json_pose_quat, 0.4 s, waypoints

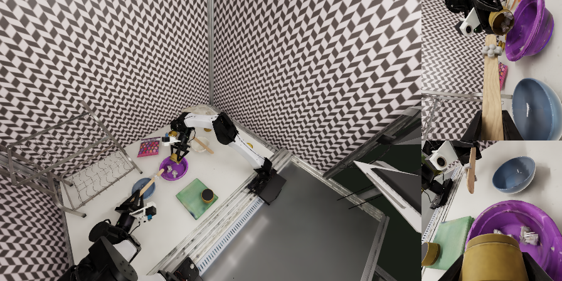R 404 -22 106, -33 81 -49, 88 7 -48, 62. L 351 215 127, 63 -77 -10, -26 -8 -96, 19. Camera -33 141 765, 45 -45 -77, -71 -71 0
{"right": {"position": [0.404, -0.022, 0.106], "rotation": [0.482, -0.666, -0.549, -0.149], "gripper": 0.062}, "left": {"position": [0.351, 0.215, 0.127], "rotation": [0.143, -0.339, 0.661, -0.654], "gripper": 0.019}}

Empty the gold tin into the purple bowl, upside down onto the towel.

{"right": {"position": [0.408, -0.020, 0.110], "rotation": [0.207, -0.808, -0.547, -0.071], "gripper": 0.022}, "left": {"position": [0.351, 0.227, 0.126], "rotation": [0.151, -0.340, 0.653, -0.660], "gripper": 0.000}}
